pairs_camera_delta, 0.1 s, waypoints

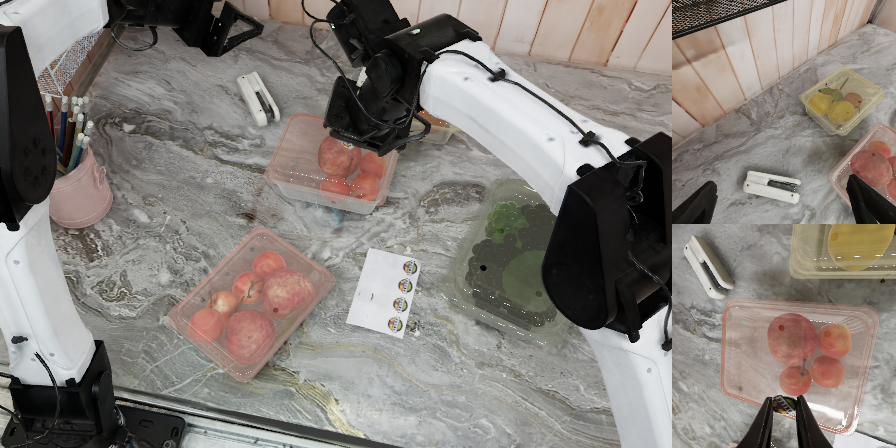R 20 -116 783, -25 17 95, 94 29 19, 19. L -136 -286 791, 68 -15 71, 60 67 -44, 92. Camera 720, 1 -54 -84

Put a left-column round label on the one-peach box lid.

R: position x=+0 y=+11 z=+17 rotation rx=+0.4 ry=-0.4 rz=+0.1 grip=-2 | L: position x=+0 y=+0 z=+0 rotation rx=+0.0 ry=+0.2 rz=-0.3 grip=+1
